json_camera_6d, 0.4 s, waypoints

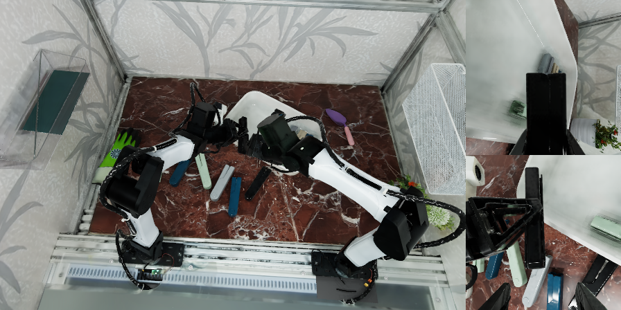R 75 -21 880, -37 -9 92, 88 28 38, 55. L 33 -77 973, 79 -10 60, 52 -40 -75, 30. Camera 950, 1 -47 -88
{"right": {"position": [0.075, -0.021, 0.880], "rotation": [0.292, -0.956, 0.028, 0.881, 0.280, 0.382], "gripper": 0.055}, "left": {"position": [0.033, -0.077, 0.973], "rotation": [-0.313, -0.911, 0.267, 0.524, -0.400, -0.752], "gripper": 0.030}}

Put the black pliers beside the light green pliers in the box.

{"right": {"position": [0.066, -0.024, 0.875], "rotation": [0.301, -0.953, 0.029, 0.864, 0.285, 0.416], "gripper": 0.056}, "left": {"position": [0.035, -0.081, 0.968], "rotation": [-0.308, -0.914, 0.263, 0.510, -0.392, -0.766], "gripper": 0.018}}
